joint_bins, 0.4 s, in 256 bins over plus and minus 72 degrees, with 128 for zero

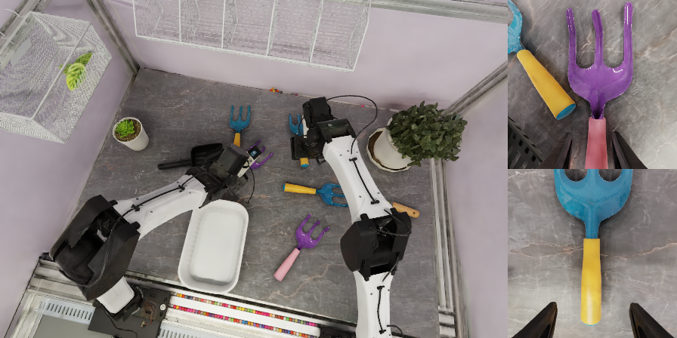R joints 22 144 132 -63 3 7, 513 -104 54, 26 6 -97, 24 -97 1, 69. L joints -29 112 67 -14 -11 14, 414 107 33, 52 -8 -85, -57 -77 -28, 40. Camera 152 -2 781, 35 7 -94, 19 -98 0

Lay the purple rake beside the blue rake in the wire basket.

128 128 128 128 128 128 190 128 129 128 129 127 128 105
